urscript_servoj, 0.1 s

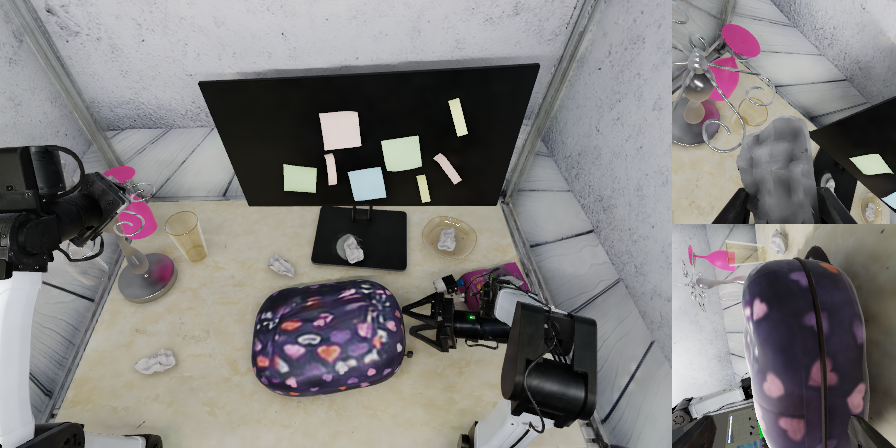R joints -16 96 47 -52 -74 -11, 268 -213 110, 22 93 -28, -8 -27 -96, 82. L joints 2 81 112 -68 -1 -41, 349 322 417, 81 5 -58, 42 -74 52, 40. Camera -119 -67 888, 65 1 -76, -1 -100 -3
servoj([-0.2788, 1.6774, 0.8158, -0.9078, -1.2837, -0.1904]) # right
rq_move(17) # right
servoj([0.0415, 1.4090, 1.9633, -1.1860, -0.0097, -0.7098]) # left
rq_move(138) # left

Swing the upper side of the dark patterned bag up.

rq_move(15) # right
servoj([0.0413, 1.4163, 1.9625, -1.1934, -0.0098, -0.7115]) # left
rq_move(147) # left
